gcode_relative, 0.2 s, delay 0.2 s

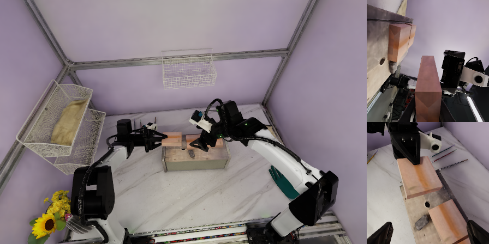R 357 -21 279, 31 72 -63, 91 -41 -1, 91. L 382 117 231, -1 -100 -3, 25 -4 97, 21. Camera -50 55 882, 63 -4 -78, -8 -100 -2

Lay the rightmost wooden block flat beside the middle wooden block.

T1 G91 G1 X-0.5 Y5.6 Z-6.3 A0.1 B0.2 C1.3 S91.6
T2 G91 G1 X-2.2 Y-5.3 Z0.1 A0.1 B-0.9 C-0.2 S0.0
